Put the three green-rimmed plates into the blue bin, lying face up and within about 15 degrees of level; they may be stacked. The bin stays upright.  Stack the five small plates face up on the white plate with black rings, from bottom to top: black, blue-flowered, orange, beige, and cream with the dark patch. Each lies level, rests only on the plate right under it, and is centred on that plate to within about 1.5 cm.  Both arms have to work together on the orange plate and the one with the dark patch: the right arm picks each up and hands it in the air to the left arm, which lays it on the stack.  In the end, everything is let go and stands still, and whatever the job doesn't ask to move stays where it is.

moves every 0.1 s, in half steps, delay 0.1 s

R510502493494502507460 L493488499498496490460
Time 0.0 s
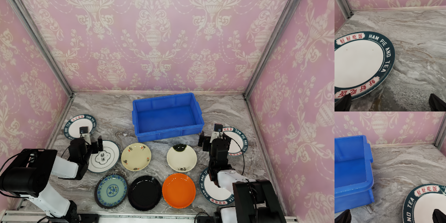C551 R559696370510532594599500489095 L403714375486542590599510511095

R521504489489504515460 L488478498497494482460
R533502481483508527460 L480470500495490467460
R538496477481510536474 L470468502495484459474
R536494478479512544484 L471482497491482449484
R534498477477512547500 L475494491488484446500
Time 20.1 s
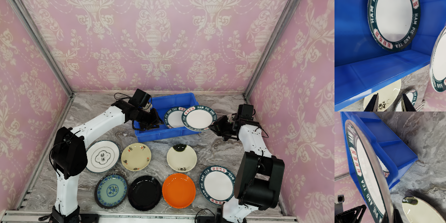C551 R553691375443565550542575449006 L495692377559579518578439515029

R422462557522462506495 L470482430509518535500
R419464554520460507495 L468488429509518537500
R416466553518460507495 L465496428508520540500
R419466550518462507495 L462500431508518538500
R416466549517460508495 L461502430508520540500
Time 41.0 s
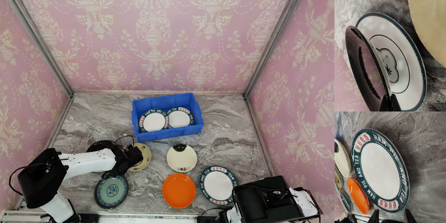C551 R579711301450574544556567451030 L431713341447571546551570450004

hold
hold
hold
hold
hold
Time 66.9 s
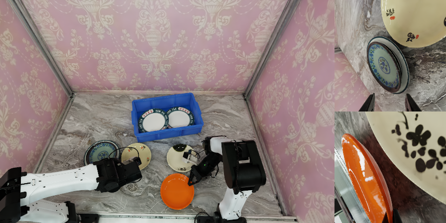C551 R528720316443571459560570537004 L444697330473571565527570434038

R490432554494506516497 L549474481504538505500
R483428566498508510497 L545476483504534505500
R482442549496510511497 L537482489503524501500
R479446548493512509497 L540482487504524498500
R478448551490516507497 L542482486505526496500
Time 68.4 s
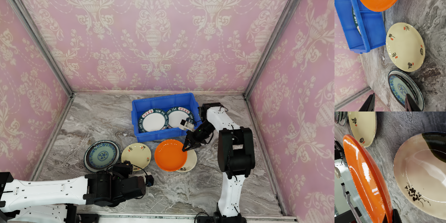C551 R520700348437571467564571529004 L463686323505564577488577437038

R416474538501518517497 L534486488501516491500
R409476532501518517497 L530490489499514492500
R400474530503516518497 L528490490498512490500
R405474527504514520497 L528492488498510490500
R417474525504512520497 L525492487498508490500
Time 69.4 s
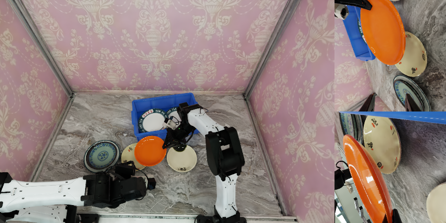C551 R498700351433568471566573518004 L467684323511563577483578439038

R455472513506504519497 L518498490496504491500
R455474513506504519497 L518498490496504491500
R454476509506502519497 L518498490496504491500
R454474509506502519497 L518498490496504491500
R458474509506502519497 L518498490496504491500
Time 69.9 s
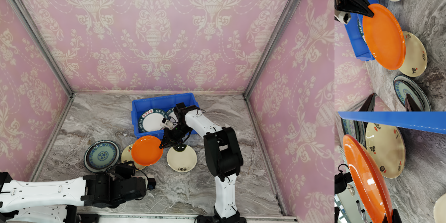C551 R494700351432568472566573516004 L467684323511563577483578440038

R465472510508500518497 L516498491496504491500
R470472511508500518497 L516498491496504491500
R472470510508500518497 L512498493496504491500
R472472510508500518497 L512500493497504493500
R471472508508498518497 L510500493497502493500
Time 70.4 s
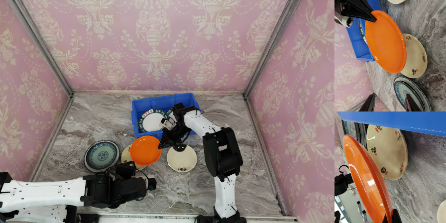C551 R493701351431568473566573516004 L468684322512562577483578440038

R473470507508498518497 L509502492496502495500
R471470508508498518497 L508504492496502495500
R471470508508498518497 L508504494496502495500
R473470507508498518497 L507504495496502495500
R473470507508498518497 L507504495496502495500
R471470508508498518497 L507504495496502495500
R471470508508498518497 L507504495496502495500
R471470508508498518497 L507504495496502495500
R473470507508498518497 L506504493496502495500
R473470507508498518497 L504504494
R475472508507500517497 L502504495
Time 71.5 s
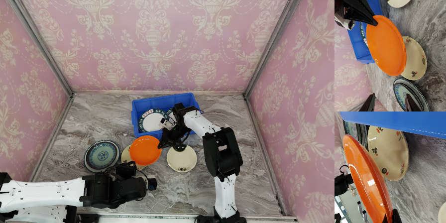C551 R492700352431567473565574516004 L469683322514562577485578440038

R479474507506500515497 L500504496
R479474507506500513497 L501504497
R481476506506498513497 L501504497
R481476506506498513497 L501504497
R481476506506498513497 L501504497
R481476506506498513497 L498504496
R481476506506498513497 L499504498
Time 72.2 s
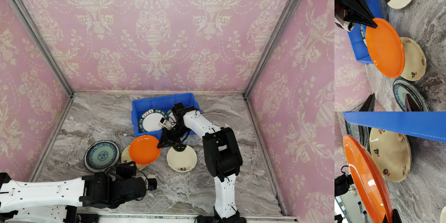C551 R492700352430566473564575516004 L469683322515563577485578439038

R483478505507498512497 L499504498
R488480507506500508497 L499504498
R492484508505500507497 L499504498
R496486506504500505497 L499504498
R496486506 L499504498
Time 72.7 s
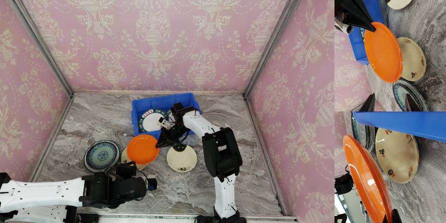C551 R490699352427563473561577517004 L469683322515563576485578439038

R497488508 L499504498
R497488508 L499504498
R499488507 L499504498
R499488507 L500522511504500500500
R497488508 L503540523508500499500
R497488508 L503554533513500499500
R497488508 L506548539514500498500
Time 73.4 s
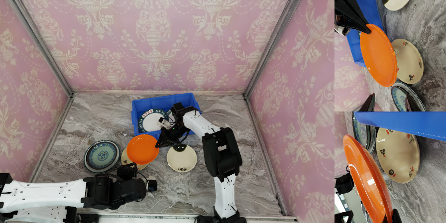C551 R490699352427563473561578517004 L469688322516562577485578440038

R499488507 L510530535514498496500
R499488507 L514518538512498497500
R499490507 L514512538511498500500
R499490507 L506514539510498502500
R499490507 L503516532506498504500
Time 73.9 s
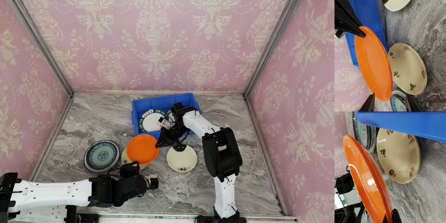C551 R490698352427563473561578517004 L471694327518558579487581443038

R499490507 L503516527504498505500
R498490505 L504516524
R498490505 L501518523
R500492504 L500518520
R500492504 L499518518
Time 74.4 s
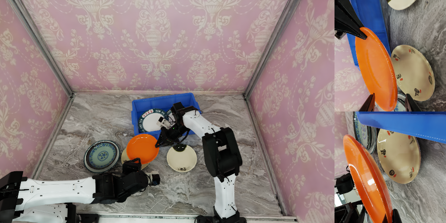C551 R490698352427563473560578517004 L472695331517557581488582445038

R500492504 L500520515
R500492504 L499518513
R500492504 L498516510
R500492504 L497514508
R500492504 L496514506
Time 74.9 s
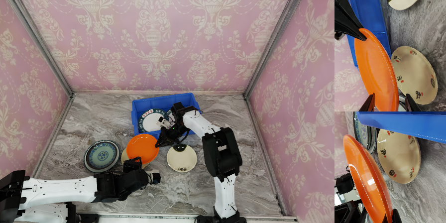C551 R490698352427563473560578517004 L472696333518556581488583445038

R500494504 L496514506
R499494503 L494514507500500504476
R501496502 L494514507500500504476
R501496502 L494514507500500504487
R500496500 L496512506
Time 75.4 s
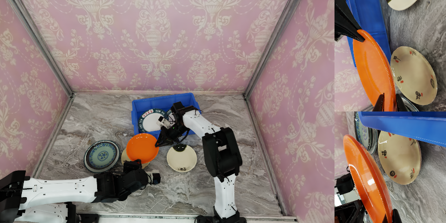C551 R489698352427562473560578518004 L472696332518556581487583445015

R500496500 L496510506
R500496500 L494510507
R500496500 L494510507500498504485
R500496500 L494510507500498504485
L498506510
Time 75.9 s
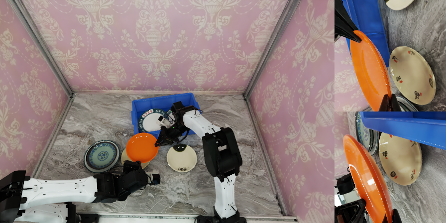C551 R489697353426562474559578518004 L472697332518557580487582445004

R503498497 L497506508
L497506508
L497506508
L497506508
L497506508
L497506508
L499506507
R502500495 L498504505
R501500493 L497504503
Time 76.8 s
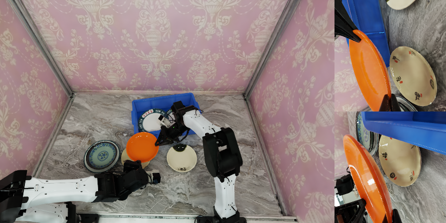C551 R489697354426563475559578520004 L472697333518557580488582445004

R499500494 L496504502
R499500494 L496504502
R499500494 L496504502
R499500494 L496504502
R499500494 L496504502
R499500494 L496502502
R499500492 L496502502
R499500492 L496502500
R499500492 L496502500
R499500492 L496502502
R499500492 L496502500
R499500494 L496502500
R499500494 L496502500
R499500494 L496502500
R499500494 L496502500
R499500494 L496502500
R499500494 L496502500
R499500494 L496502500
R499500494497500499517 L496502500
R499500494497500499517 L496502500
R498500496500500500513 L496500502
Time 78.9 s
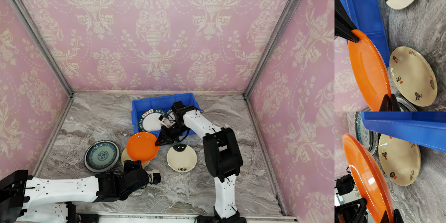C551 R489697353426562474560578518013 L472698333517557580486582445004

R501506508 L499494503
R502506510 L501494502
R502506510506500499500 L501494502
R500506511506500499514 L501494502
R500506511506500499514 L501494502
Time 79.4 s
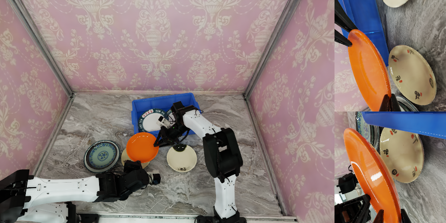C551 R489696351426562472560579516023 L472698333516557580484582445004

R502508514511500500508 L503492501
R503514523513502499500 L504492500501500493497
R506516524513502499500 L504492500501500493497
R504516524513502499500 L504492500501500493497
R514508527513502499500 L504492500501500493497
R522500530513502499500 L504492500501500493497
R542484537513502499500 L502490488501500493497
R555468542514500498500 L501486478501500493497
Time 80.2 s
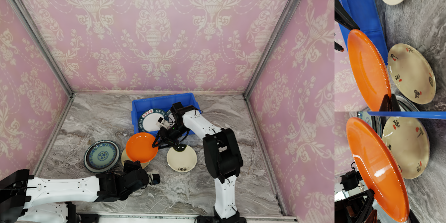C551 R489695349426560470559579513034 L471699333515558580483582445004

R578480541516506497500 L480476483498490494497
R592506526516512497500 L457468492494482496497
R600532510513516494500 L441460504492472497497
R572536511513510494500 L459460507496478495497
R571536518517510493496 L456466510496476495497
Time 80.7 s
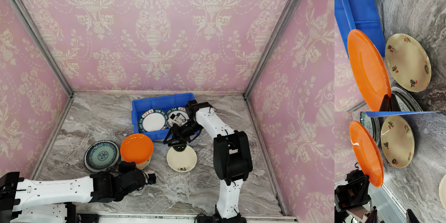C551 R503690350423559476559580509034 L465696331511560579488580441004

R578538519517512493500 L447474509495474498497
R594544512516516491500 L437474511492470497497
R606544518518518490500 L435476510491468495497
R605546516518518490500 L437484510491470495497
R604550514517516488500 L435494506489470496497
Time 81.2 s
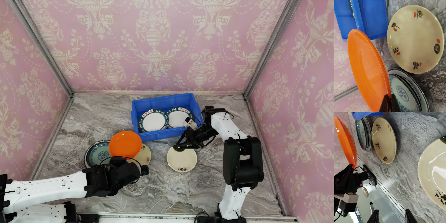C551 R517692348421559485560580501031 L455693334498564577499577436004

R575546513516508487500 L458496503491480495497
R576550511516508487500 L459504500491480493497
R586556507513508486500 L455514502489478494497
R598564501513512484500 L442522503488474492497
R590576507513510484500 L433534500484472494497
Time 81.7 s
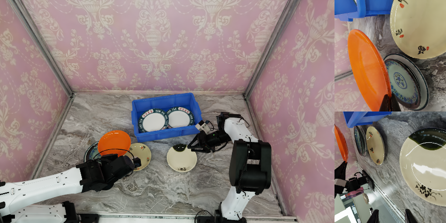C551 R530695347419558495559581496031 L445694337487567573511574434004

R565582505510502483500 L434538498484472494497
R547584508512498482500 L443534498486476493497
R538576512510496483500 L464524496489484496497
R533574512507496482500 L476524495491488495497
R534572514506496482500 L483522496493490494497
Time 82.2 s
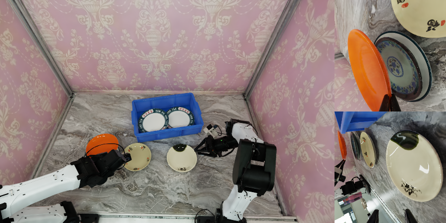C551 R537700346419558501558581495031 L432700338477572566524570432004

R533570512504496483500 L481526497493490494497
R533570510504498483500 L486522497495492493497
R534568507504498483500 L491518499497492493497
R534564507504498483500 L497512499498496494497
R533558510504498483500 L500512500498496494497
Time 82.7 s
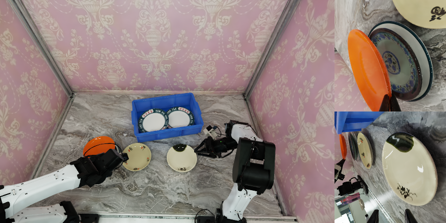C551 R537703347419558501558581496031 L428703338474574562528568432004

R532556508502498484500 L499516498498496494497
R532556508502498484500 L497520499496496495497
R531554506502498484500 L499520498496496495497
R531554506502498484500 L502514499
R531554506500498485500 L506510498
